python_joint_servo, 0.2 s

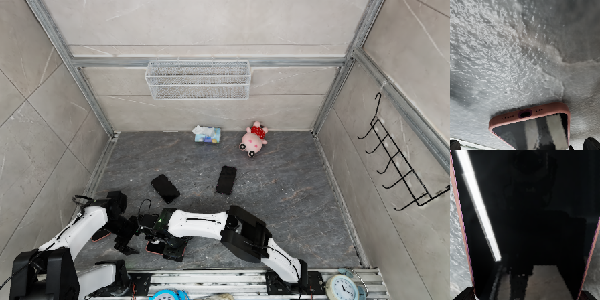R joints 75 129 102 -65 0 -5, 117 106 25, -1 -2 -100, 98 -20 -1, 71. L joints 4 69 34 -61 23 -57, 142 249 43, -9 -40 -91, 89 -43 11, 91. Camera -117 -57 888, 64 -1 -77, -1 -100 0
right.servo_j([1.302, 2.249, 1.781, -1.129, 0.002, -0.082])
right.gripper.move(0.071)
left.servo_j([0.071, 1.209, 0.595, -1.070, 0.409, -1.001])
left.gripper.move(0.091)

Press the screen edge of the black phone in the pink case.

right.gripper.move(0.066)
left.servo_j([0.033, 1.195, 0.580, -1.050, 0.397, -1.225])
